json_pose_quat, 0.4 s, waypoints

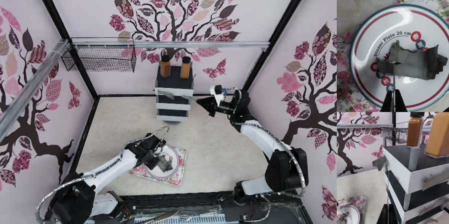R 388 -130 316, 45 89 -7, 89 -45 -1, 2. L 202 116 73, 22 -24 -94, -74 -67 0, 5. Camera -112 80 870, 62 -7 -78, -9 -100 2
{"right": {"position": [0.388, -0.130, 0.316], "rotation": [0.362, -0.626, -0.381, -0.577], "gripper": 0.002}, "left": {"position": [0.202, 0.116, 0.073], "rotation": [0.069, 0.901, -0.400, 0.151], "gripper": 0.005}}

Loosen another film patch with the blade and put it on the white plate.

{"right": {"position": [0.395, -0.130, 0.316], "rotation": [0.362, -0.630, -0.377, -0.574], "gripper": 0.000}, "left": {"position": [0.199, 0.115, 0.074], "rotation": [0.066, 0.904, -0.395, 0.151], "gripper": 0.000}}
